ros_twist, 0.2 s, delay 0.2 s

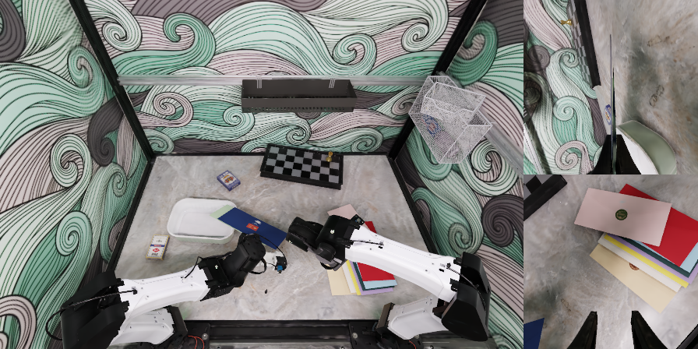R 206 -154 164, 45 -30 -84, -74 -65 -17, 33. L 252 72 132, 83 -27 -50, -44 24 -87, 3. Camera -128 53 884, 65 0 -76, -1 -100 0

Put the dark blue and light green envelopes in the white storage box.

right_twist: {linear: {x: -0.003, y: 0.015, z: 0.016}, angular: {x: -0.52, y: 0.21, z: 0.61}}
right_gripper: {position: 0.034}
left_twist: {linear: {x: 0.053, y: 0.092, z: 0.003}, angular: {x: -0.04, y: 0.03, z: 0.43}}
left_gripper: {position: 0.000}
